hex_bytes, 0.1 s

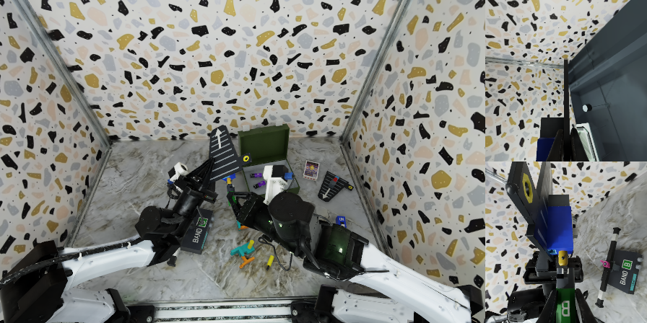R -18 497 306, -69 27 68, 52 83 20, 17. L -78 484 398, 48 -49 72, -51 -83 -23, 5. Camera 884, 0 77 64, 100 0 0

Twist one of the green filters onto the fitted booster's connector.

80B803808800800800F8C800800800800800800FFF
